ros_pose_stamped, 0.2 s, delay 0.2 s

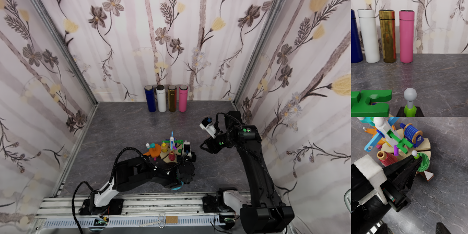R 210 -210 248, 28 53 -80, 65 -72 -24, 45. L 274 -128 135, 100 -4 1, -4 -100 3, 10. Camera -141 -59 877, 64 -1 -77, -2 -100 0
right_pose: {position: {x: 0.2105, y: -0.2100, z: 0.2478}, orientation: {x: -0.898, y: -0.309, z: -0.230, w: 0.214}}
right_gripper: {position: 0.0454}
left_pose: {position: {x: 0.2745, y: -0.1275, z: 0.1346}, orientation: {x: 0.705, y: -0.005, z: 0.709, w: 0.022}}
left_gripper: {position: 0.0096}

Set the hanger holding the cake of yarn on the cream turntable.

right_pose: {position: {x: 0.2107, y: -0.2101, z: 0.2479}, orientation: {x: -0.898, y: -0.309, z: -0.230, w: 0.214}}
right_gripper: {position: 0.0458}
left_pose: {position: {x: 0.2742, y: -0.1174, z: 0.1343}, orientation: {x: 0.706, y: -0.002, z: 0.708, w: 0.025}}
left_gripper: {position: 0.0000}
